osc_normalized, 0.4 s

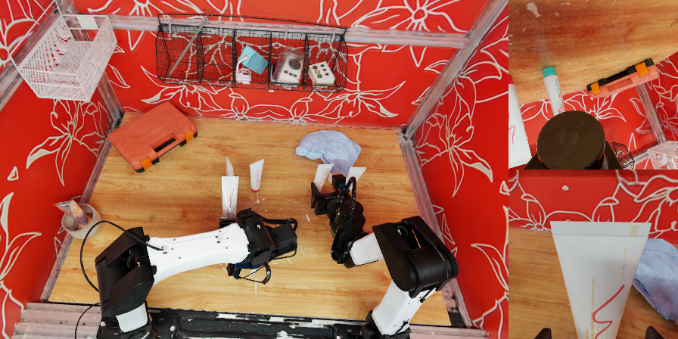R 412 -190 94, 96 21 -17, 22 -98 0, 66. L 249 89 144, 69 39 -61, -25 92 31, 34. Camera -85 25 883, 56 1 -83, 5 -100 3

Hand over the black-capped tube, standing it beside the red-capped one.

[-0.213, 0.098, 0.183, 0.047, 0.218, 0.101, -0.42, 0.000, 0.000, 0.000, 0.000, 0.000, 0.000, 0.91]
